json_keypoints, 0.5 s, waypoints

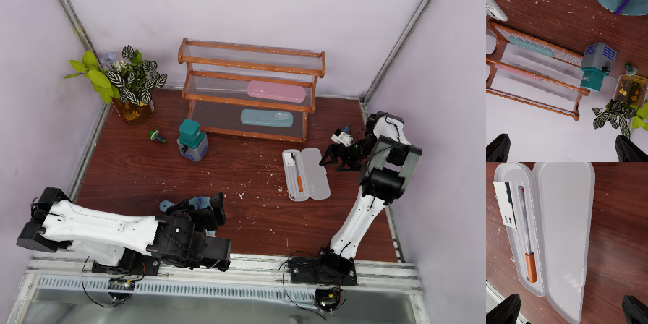R 353 -358 60, -6 54 -84, 9 -83 -54, 88. L 130 64 229, 86 -7 -50, -9 95 -30, 88. Camera -135 -40 883, 51 0 -86, 4 -100 2
{"right": {"points": [360.3, -423.1, 161.1, 348.1, -313.3, 89.7, 357.5, -402.9, 31.1]}, "left": {"points": [26.3, 72.4, 288.6, 125.0, 114.9, 212.8, 134.8, 12.5, 244.6]}}

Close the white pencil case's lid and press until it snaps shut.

{"right": {"points": [359.8, -397.9, 134.3, 350.3, -287.5, 63.2, 358.7, -377.9, 4.2]}, "left": {"points": [26.3, 72.4, 288.6, 124.9, 115.0, 212.7, 134.9, 12.5, 244.6]}}
